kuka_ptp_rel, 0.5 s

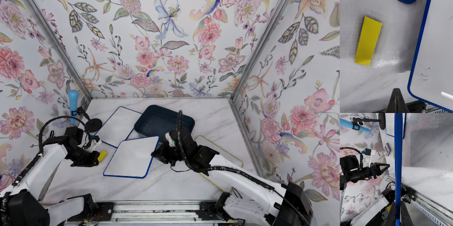R joints 47 69 49 -16 -24 76, 191 9 202, 19 82 -53, -17 -51 -85, 6. L joints 10 72 49 -66 12 16, 194 308 91, 7 -20 -98, -10 -98 19, 0. Camera -62 -58 794, 64 -1 -77, -1 -100 0

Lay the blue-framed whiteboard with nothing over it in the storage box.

R: PTP_REL {A1 -22.46, A2 7.74, A3 9.44, A4 -5.25, A5 -15.69, A6 -9.04}
R: GRIP(0.0)
L: PTP_REL {A1 0.38, A2 -0.27, A3 -0.75, A4 1.56, A5 0.06, A6 -0.34}
